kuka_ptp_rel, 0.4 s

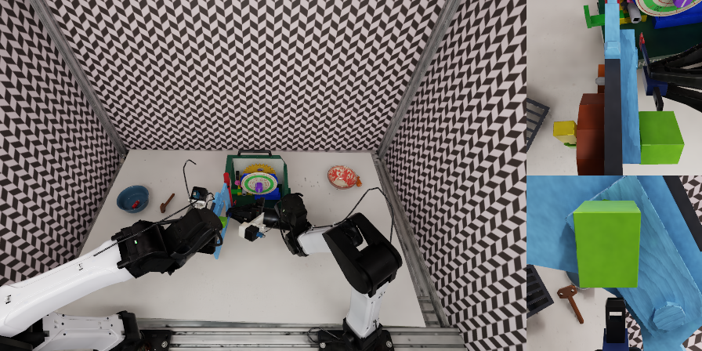R joints 32 105 43 63 -49 -58, 309 38 191, 16 99 1, 52 -9 85, 10. L joints -60 70 70 -56 -34 -40, 230 95 251, 70 -13 -70, -17 -99 1, 8. Camera -109 -52 870, 64 0 -77, 0 -100 0

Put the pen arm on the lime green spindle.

R: PTP_REL {A1 1.18, A2 -1.09, A3 -0.39, A4 -0.77, A5 1.13, A6 -0.04}
R: GRIP(0.0)
L: GRIP(0.0)
